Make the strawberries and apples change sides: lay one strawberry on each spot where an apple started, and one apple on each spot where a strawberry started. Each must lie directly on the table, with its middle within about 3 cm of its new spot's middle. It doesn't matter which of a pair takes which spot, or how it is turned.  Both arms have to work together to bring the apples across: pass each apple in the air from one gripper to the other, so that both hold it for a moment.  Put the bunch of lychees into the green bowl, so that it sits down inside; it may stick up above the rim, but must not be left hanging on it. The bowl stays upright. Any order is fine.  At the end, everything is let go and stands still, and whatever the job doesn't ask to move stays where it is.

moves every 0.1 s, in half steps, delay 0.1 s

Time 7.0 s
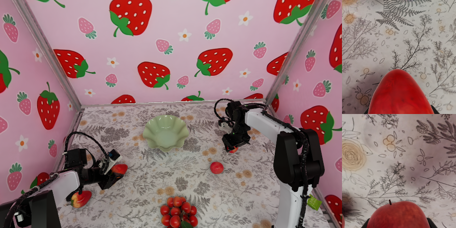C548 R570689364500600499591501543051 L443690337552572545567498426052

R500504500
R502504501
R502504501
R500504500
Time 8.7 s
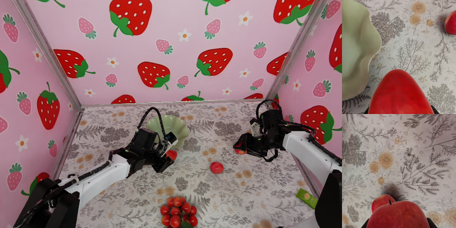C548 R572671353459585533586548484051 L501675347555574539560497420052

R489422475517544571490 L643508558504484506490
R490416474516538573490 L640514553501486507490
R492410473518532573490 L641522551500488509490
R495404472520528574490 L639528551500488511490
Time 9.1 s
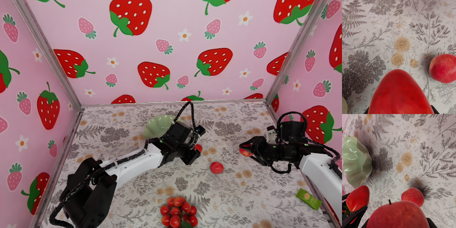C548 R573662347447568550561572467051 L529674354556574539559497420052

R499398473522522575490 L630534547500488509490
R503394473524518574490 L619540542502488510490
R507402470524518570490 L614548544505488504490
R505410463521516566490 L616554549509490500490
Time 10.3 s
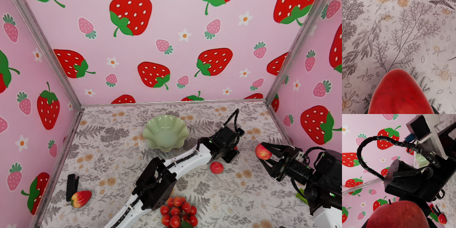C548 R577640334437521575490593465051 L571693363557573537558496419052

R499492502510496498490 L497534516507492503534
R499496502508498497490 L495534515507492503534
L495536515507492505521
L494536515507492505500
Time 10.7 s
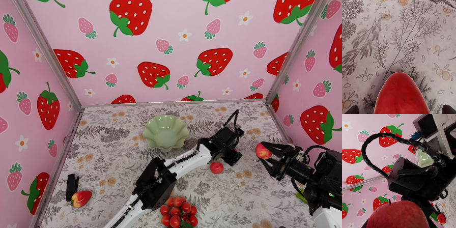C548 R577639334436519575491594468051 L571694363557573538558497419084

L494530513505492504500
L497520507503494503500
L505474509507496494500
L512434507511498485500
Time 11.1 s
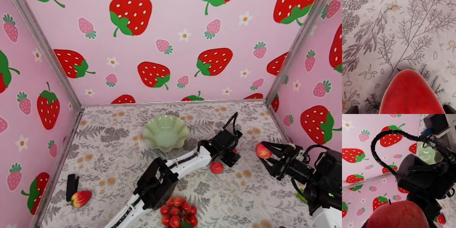C548 R577639335436518575491595469051 L570698365554574541561500421084

L504384502517500472500
L492334494519500462500
L475290491524498451505
L469268495528498442505
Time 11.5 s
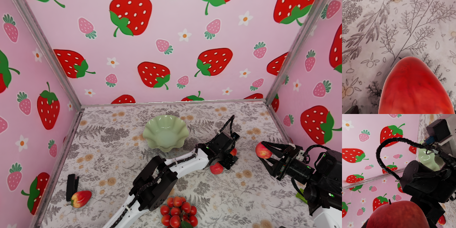C548 R577639335436518575491595469051 L566696363555571543562499422085

L456282491528498436505
L440308491526498435500
R488484527514500493490 L419328486524498436500
R476466555530502487490 L407330479525498434500
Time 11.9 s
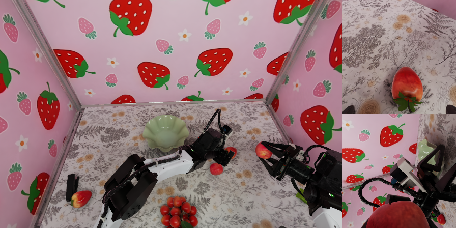C548 R577639335436518575492595470051 L557675359568553551564492423091

R435482574527490492490 L392334468522496435500
R407500581518482499490 L381340463521496437500
R390522585507478503490 L395366467516496448500
R388526586503478503490 L413394475513496460500
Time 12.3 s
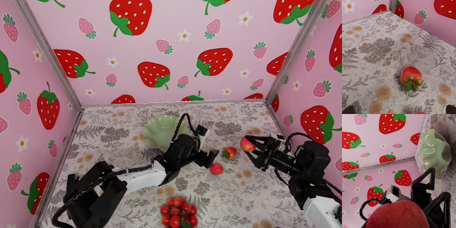C548 R563642343426516566498596473051 L536663353574535557566481427091

R391526588502484501490 L454420484510500472500
R393518593502488501490 L483440488508504482500
R397496566506494501490 L498448495508506486500
R399482536508496501490 L500452496507506488500
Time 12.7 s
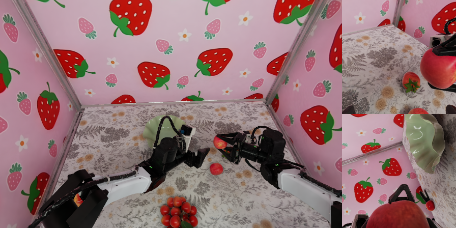C548 R543654353417523551503593462051 L528657351575526560566475429091

R416466502512500503490 L498454495509506491500
R432458490512502503490 L497456497509504491500
R454460491512504503490 L497460497508504492500
R465458489511504505490 L497470497505502493500
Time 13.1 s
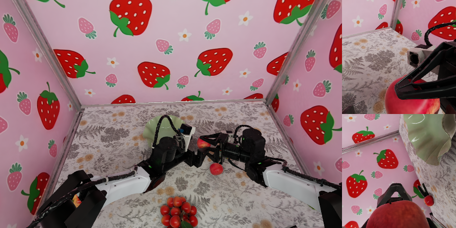C548 R528655350414523545506593463051 L529654351577523560564474428091

R483462499511506505490 L498486499
R493468506509508504490
R500474511507508503490 L500506500
R500476509507506503490 L500506500
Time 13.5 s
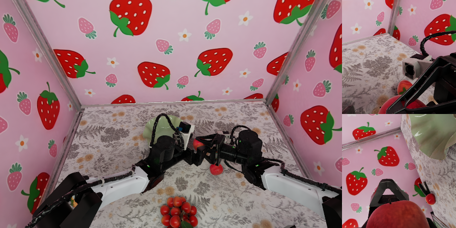C548 R525653349414522545505593464051 L528650350578520559563474426091

R499476508507504503490 L500506500
R499476508507504503490 L500506500
R499478506507504503490 L500506500
R499480506507502503490 L500506500
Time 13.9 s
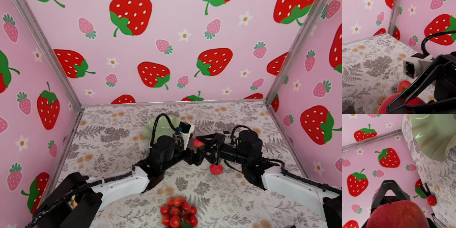C548 R525652349414522547505593465051 L528650350578520559563474426091

R499484506505502502490 L500504500
R498490504
R498494504
R499494502
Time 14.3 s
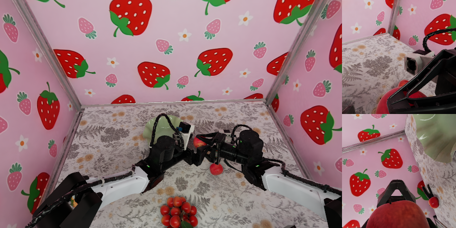C548 R525650349415520548503594467051 L528650350578520559563474426091

R499496502
R499496502
hold
hold
hold
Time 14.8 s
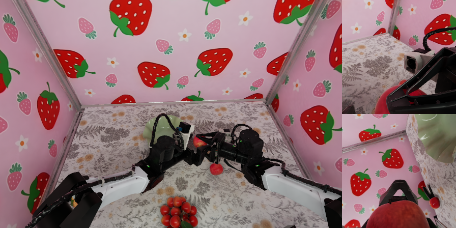C548 R525650350415520548503594467051 L528650350578520559563474426091

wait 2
L500504500499500502492
L500502500499500502492
L500502500499500502484
L500502500499500502484
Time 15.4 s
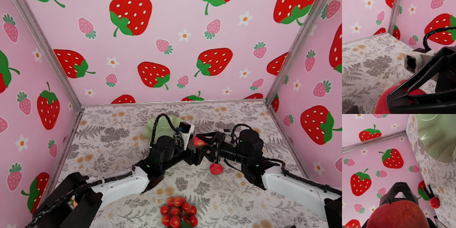C548 R525650350415520548503594467051 L528651350578520559563474427081

L502500501500500500484
L502498501502500501484
L502498501502500501484
L498498504502498501484
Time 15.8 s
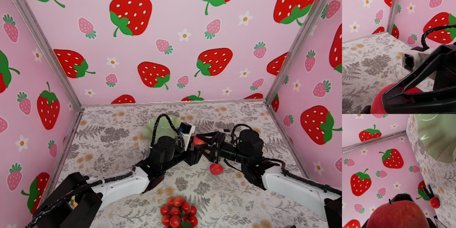C548 R525650350415520548503594467051 L529651349579521558562474426057

L495500507502498501484
L495500507502498501484
L495500507502498501484
L496500505502498501492
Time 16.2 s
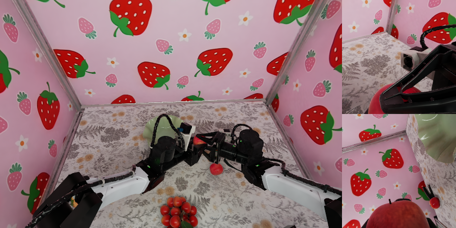C548 R525650350415520548503594467051 L529651349579520558562474426052

L496500505502498501492
L496500505500498500492
L496500505
L496500505
L496500505
R500500500500500500536 L496500505
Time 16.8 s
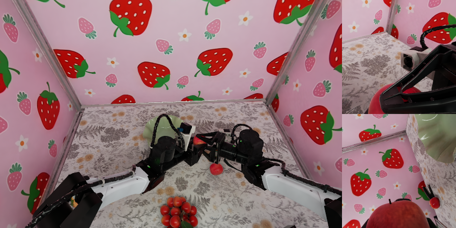C548 R525650350415520548503594467051 L529651349579520558562474426052

R500500500500500500536 L498500505
R500500500500500500523
L512500488
L515500485500508500490
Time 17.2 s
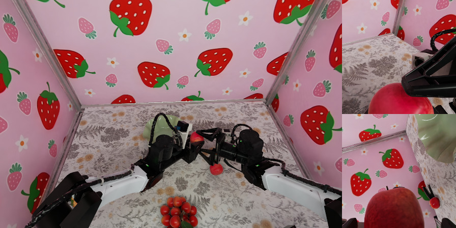C548 R525650350415520548503594467086 L526651352576521562565475429052

L512500488500506500490
R514496484503494499500 L495496476497506501490
R528490466505488498500 L477494464493506501490
R561506450498492484500 L426518441471502516490
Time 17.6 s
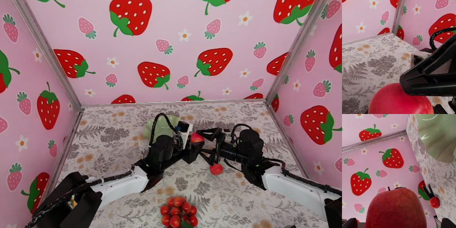C548 R525648349414519548503595468086 L526651351576522561565474428052

R589536441487496470500 L382536426452496529490
R588576438472496448500 L346562423431490542490
R577608440459494434500 L328596424416484551490
R558608453463488420500 L324620429409482554490
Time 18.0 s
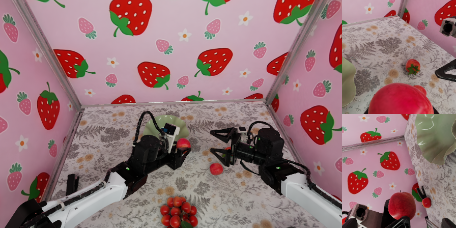C548 R539647344419532549518593469086 L506652342568545558572470438052

R555592465474484414500 L327614432409482554490
R547594468479476410500 L330592440415482550490
R542606464476470406500 L334574444423482547490
R538610458472460409500 L338576450423482545490
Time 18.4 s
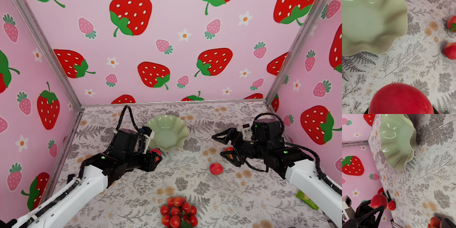C548 R544652345432559544549581468086 L481663340548575545586469460052

R538604453470450410500 L340586451423482547490
R544592460467444416500 L350594464429482543490
R545584463466438419500 L358596479435480539490
R547578464465434421500 L391604480447486531490
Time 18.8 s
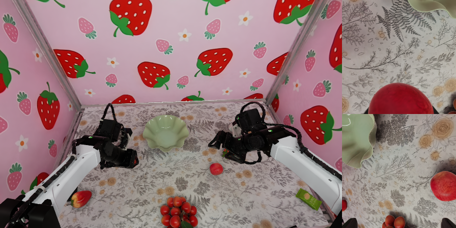C548 R546662346453585526583552478086 L457675340526594522596478481052

R546572459462432422500 L421606481457490523490
R541568461462432427500 L455588467468496514490
R535564465461434430500 L476574465476498509490
R529556465464444443500 L485556459480498506490
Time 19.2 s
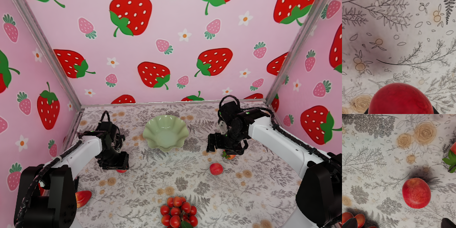C548 R547671349482598505598517508086 L446690340515599505598486489052

R524550465468456453500 L488548458481498505490
R528534457472472468500 L491534461481498503490
R529520458476484476500 L491526466484498502490
R529514458478492481500 L492518468484496502490
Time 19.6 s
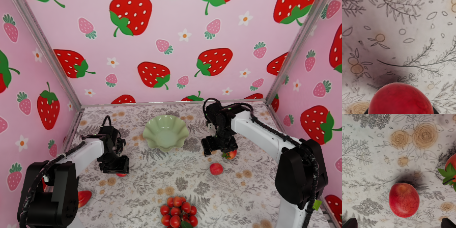C548 R546675350495600499597505524086 L445694339514599503599486489052

R525514459479496484500 L491518466484496502490
R523518458478496486500 L491518466484496502490
R523518458478498486500 L491518466484496502490
R520516461481498487500 L493514471486498502529
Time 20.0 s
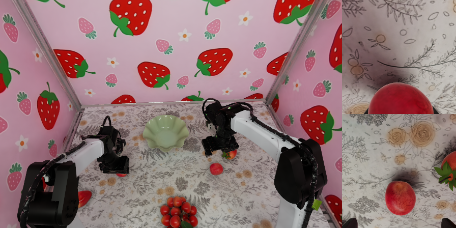C548 R547675350498600497597503526086 L445695338514599502599486490052

R515510467484500491500 L495508476488498501529
R510506476489500495500 L498502484493498501519
R508506482491500496500 L498502490
R505506489 L498500495
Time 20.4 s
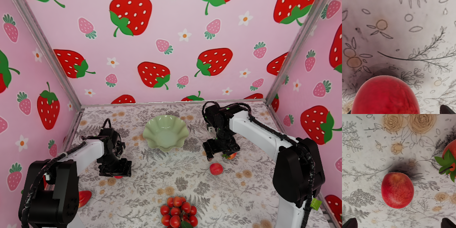C548 R549676346502600491596501526086 L444696335513599497599487491080

R503506493
R501504498 L494480499498492504500
L488460501499486506500
L476424496499458513500
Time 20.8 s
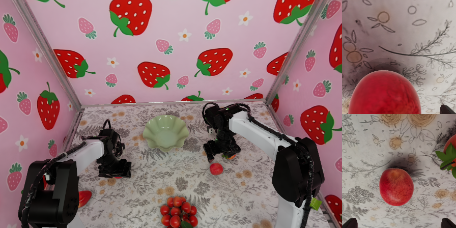C548 R550677345503599489596500526086 L444696334512599495599487493080

L466394494502434521500
L456396481503410528500
L448418468502392529500
L440452458500382530505
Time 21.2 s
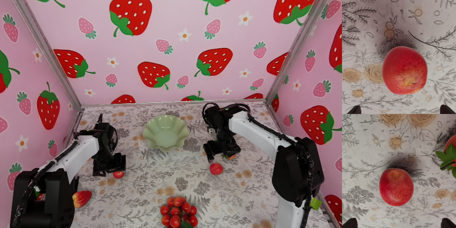C548 R550677345503599489596500526086 L439683332503600498596498529080

L432470457501376533505
L430480456507372534505
L428482455512372536500
L427482452518372539500
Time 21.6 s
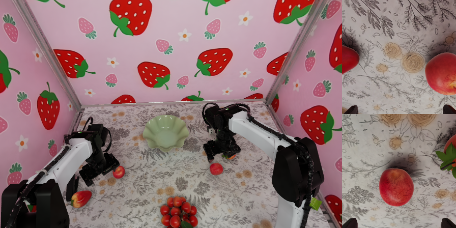C548 R550677345503599489596500526086 L430681326491599495568510573086

L427482452522374540500
L430484451522378538500
L431486452522382538500
L443486460519402532500
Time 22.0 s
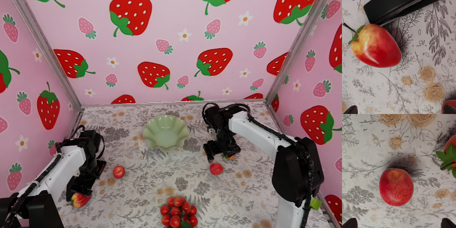C548 R550677345503599489596500526086 L420680319478597492512511599086

L455488467517420527500
L472488479512448518500
L482488486508470512500
L489488491505486509500
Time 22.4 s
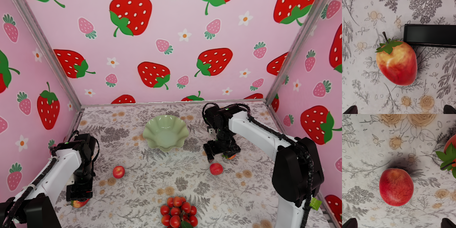C548 R550677345503599489596500526086 L415680315471595488474504596086

L492488492503494508500
L492488492501496507500
L494488493502498505500
L496490494
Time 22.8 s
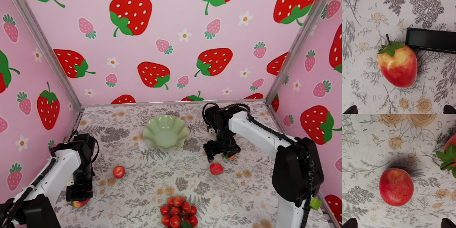C548 R550677345503599489596500526086 L414679315470595488469502595086

L497494497
hold
hold
hold
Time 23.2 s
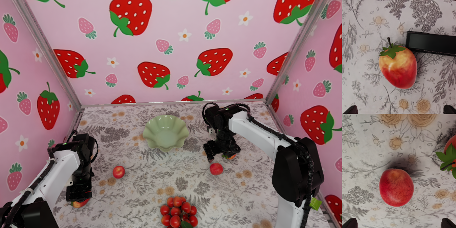C548 R550677345503599489596500526086 L413678314468594489469501595086

hold
R493524506502494501500 L486524522510506502500
R486550511501488503500 L472546544522512505500
R488580503496484500500 L462570531518514504500
R492600488488484497500 L459578519512514503500
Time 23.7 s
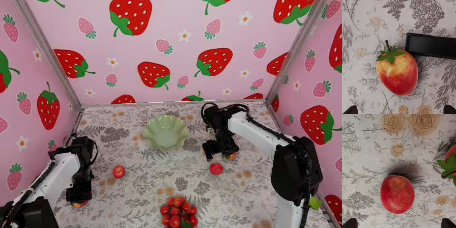C548 R548682347502600491596501529086 L411685314468594491470499595086

R500592476488488497500 L466572509505512502500
R503576473490492498500 L473564508502510501500
R506554472493494497500 L480550506500510500495
R508542473493496497500 L483540503498508499495
